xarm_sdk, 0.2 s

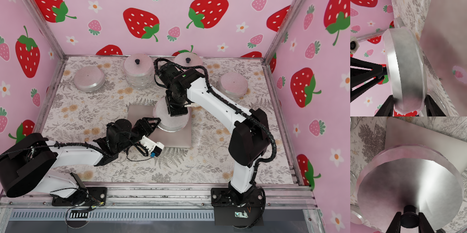R 306 -50 163, 19 16 -97, -95 -21 -22, 23. L 265 18 127, 65 -69 -31, -2 40 -92, 42. Camera -144 -49 891, 50 -1 -87, 0 -100 2
right.set_servo_cartesian([306.2, -50.0, 163.2, -167.1, 6.7, -76.0])
right.set_gripper_position(214)
left.set_servo_cartesian([265.3, 18.0, 127.2, -109.0, 14.3, -141.2])
left.set_gripper_position(387)

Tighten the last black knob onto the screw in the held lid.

right.set_servo_cartesian([305.6, -50.6, 162.7, -167.1, 6.7, -76.1])
right.set_gripper_position(372)
left.set_servo_cartesian([264.9, 19.0, 122.1, -110.4, 14.3, -141.0])
left.set_gripper_position(281)
